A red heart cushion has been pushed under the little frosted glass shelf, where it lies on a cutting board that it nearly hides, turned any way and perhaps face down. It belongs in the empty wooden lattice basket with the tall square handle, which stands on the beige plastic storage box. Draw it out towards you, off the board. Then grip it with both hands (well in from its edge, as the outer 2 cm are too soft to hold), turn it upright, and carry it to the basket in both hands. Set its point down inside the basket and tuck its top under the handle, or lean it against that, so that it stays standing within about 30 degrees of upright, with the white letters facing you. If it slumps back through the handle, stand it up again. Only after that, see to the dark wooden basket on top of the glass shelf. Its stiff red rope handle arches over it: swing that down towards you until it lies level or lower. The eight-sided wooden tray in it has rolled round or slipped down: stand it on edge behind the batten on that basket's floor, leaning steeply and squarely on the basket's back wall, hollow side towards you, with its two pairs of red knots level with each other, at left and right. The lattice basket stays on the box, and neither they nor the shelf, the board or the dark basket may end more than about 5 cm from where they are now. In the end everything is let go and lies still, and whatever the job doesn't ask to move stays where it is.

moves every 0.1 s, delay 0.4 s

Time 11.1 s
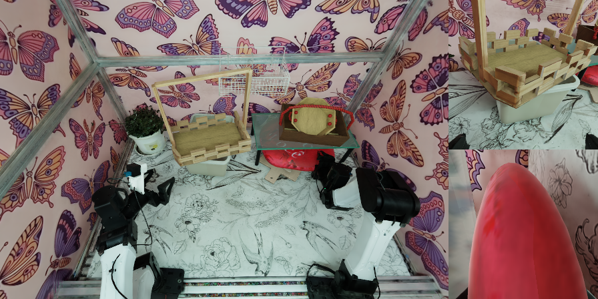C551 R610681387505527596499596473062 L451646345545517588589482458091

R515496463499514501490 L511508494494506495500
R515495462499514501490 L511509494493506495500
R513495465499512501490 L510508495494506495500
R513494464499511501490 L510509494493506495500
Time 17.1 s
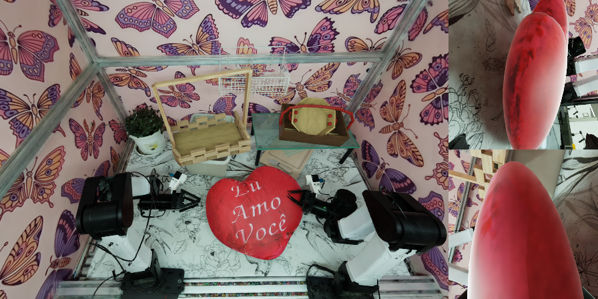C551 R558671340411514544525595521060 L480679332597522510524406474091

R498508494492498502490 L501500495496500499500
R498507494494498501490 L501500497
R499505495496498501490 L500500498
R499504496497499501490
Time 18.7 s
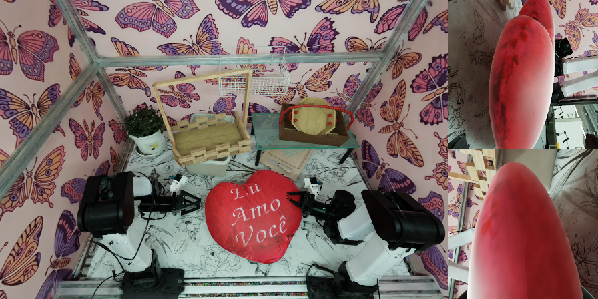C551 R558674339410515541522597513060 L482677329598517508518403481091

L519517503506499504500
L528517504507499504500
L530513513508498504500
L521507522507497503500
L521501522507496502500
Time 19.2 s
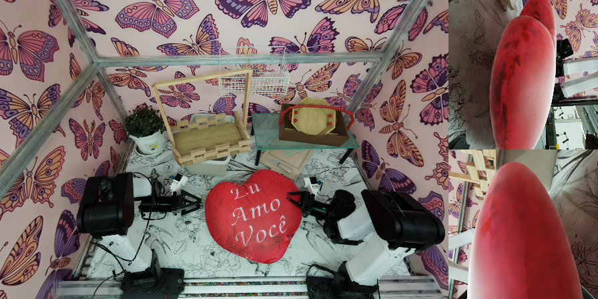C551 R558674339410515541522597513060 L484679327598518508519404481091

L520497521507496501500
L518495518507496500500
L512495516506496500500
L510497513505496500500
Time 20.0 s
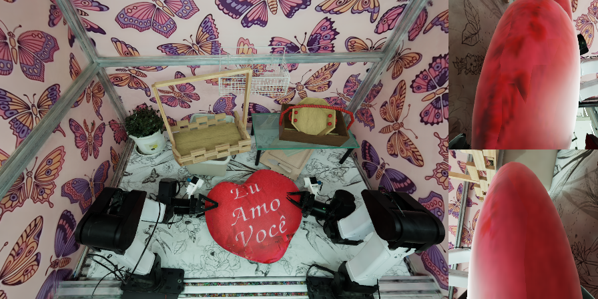C551 R558674339410515541522597513060 L497682329597521508523405478091

L509501506503498500500
L507501505504498500500
L504502505504498500500
L501503505504497500500
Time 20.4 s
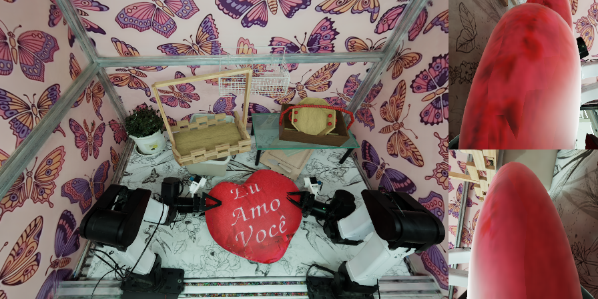C551 R558674339410515541522597513060 L500682329597521508522405479091

L501503504503498500460
L501503503503498501460
L501503503503499501460
L501501503504499500460
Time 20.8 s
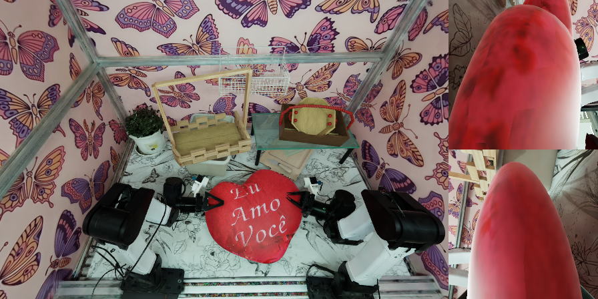C551 R558674339410515541522597513060 L501682330597521509522405478091

L501500503504499500460
L501500503503499500460
L501499503
L501499503
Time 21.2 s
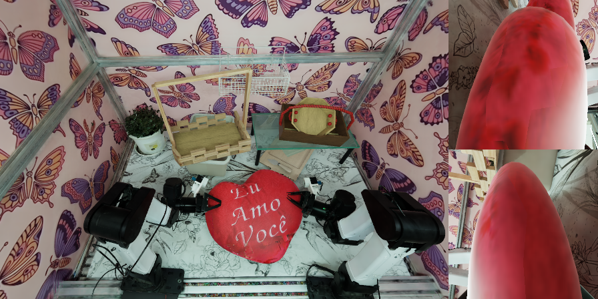C551 R558674339410515541522597513060 L501682330597521510523405479065

L500499502
L500499502
L500499502
L500499502
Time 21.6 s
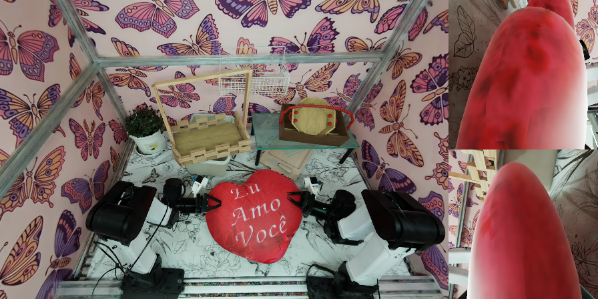C551 R558674339410515541522597514060 L501683330597521510522405478065

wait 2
R499501500499500499522 L500499502
R499501500499500499522
R499501500499500500519
L499497500
R499499499 L499496500
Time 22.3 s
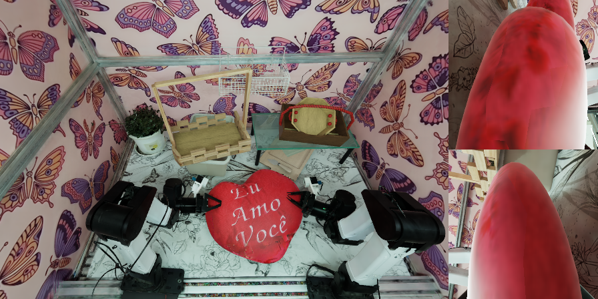C551 R558673339410515541522597514061 L501683330597521510522405478065

R499499499 L499497500
R495494496503495498500 L496492501503503499490
R492489494506492495500 L493487502506505499490
R490485492507489494500 L491483504508506500490
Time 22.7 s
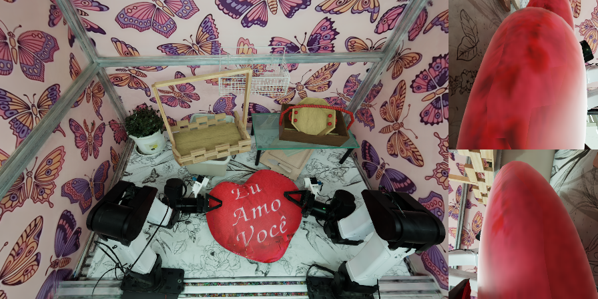C551 R558674339410515541522597512080 L502683331597522511524406476065

R490485491508488493500 L491481503508506500490
R491491489505487493500 L491484500505505501490
R491495487503487494500 L491488497503505502490
R492495487502487494500 L492487496502505502490
R493493488503488494500 L493486497502504502490
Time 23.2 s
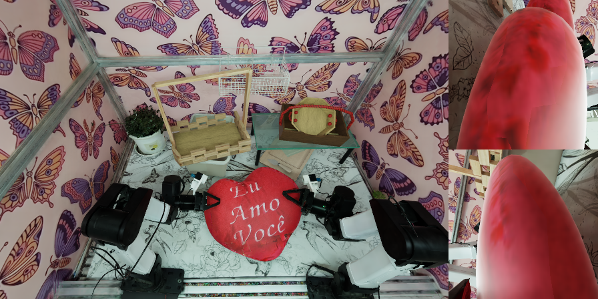C551 R555669339409518537527594521080 L500679333597520510523409466065

R494491488503488495500 L493485496502504501490
R495490488503488495500 L493484495502503501490
R495489488503488495500 L493484495502503501490
R495487489503488495500 L493482495502503501490
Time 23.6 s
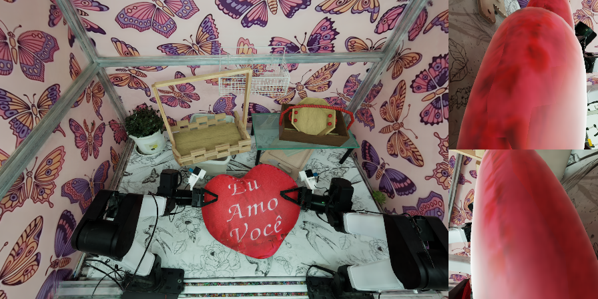C551 R552666337407524529532591527080 L498675335597522508523412458065

R495483488504485493500 L492477496503503501490
R495479488504483491500 L491472496504502502490
R497485489503487494460 L493479494
R499496488500492496460 L495490491
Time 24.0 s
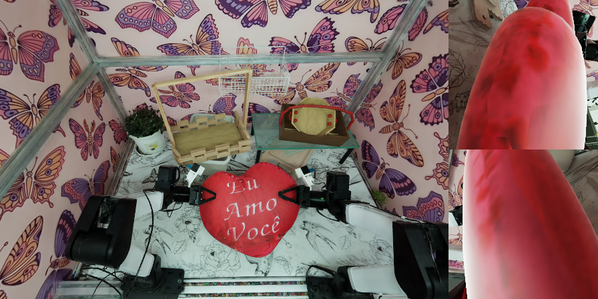C551 R550664336407530520535588532080 L496671335597523507523416452065

R501504486496495499460 L497502490494501502490
R501505491496497499460 L498503493494500502490
R501504495498498499460 L498502496495499502490
R501502498499499499460 L498500498496499501490
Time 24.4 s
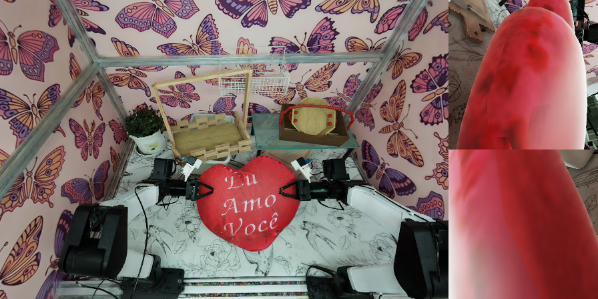C551 R548657335407535510536583543066 L495663336597522507522420444065

R498488499505500501490 L494482499502499503490
R494474501511500504490 L491463501508498505490
R491459506517500505490 L488444503514497506490
R489450509519500506490 L486434503517496506490
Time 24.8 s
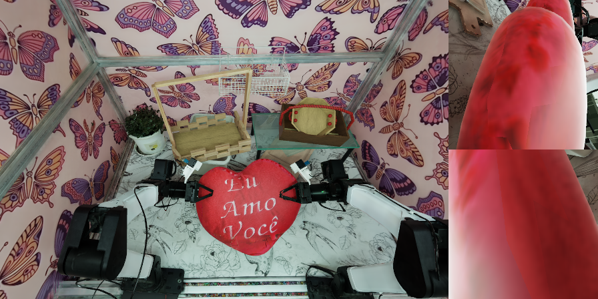C551 R547658333407536507535584541066 L495664334597523506522419446064

R488447513518498506490 L485432504516494505490
R487447517516497505490 L485433504515492505490
R487446520516497505490 L485433505515491504490
R486446522517497506490 L485432507515491504490
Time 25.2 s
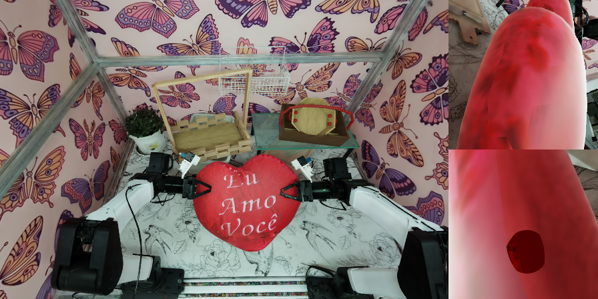C551 R546647333405530510531579553066 L492650335596526510526429435064

R485448526517497506490 L485434509516491504490
R484449528518497507490 L484435511518491505490
R482451530520497507490 L484436512520492505490
R482451531522498508490 L484437512522492505490
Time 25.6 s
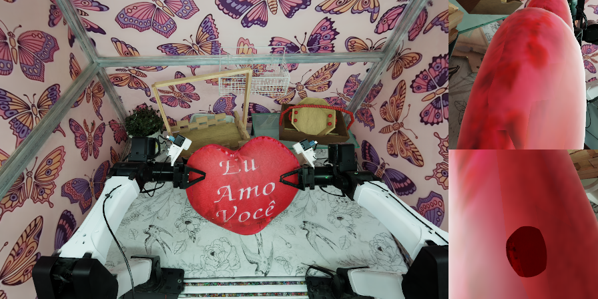C551 R542629338403522511523569569066 L488628338594527522534445424064

R482453533523499508490 L484439515523493505490
R482455535523500508490 L484442518523494505490
R482456538524500509490 L485445520524496506490
R482456538525500509490 L485445521525496507490
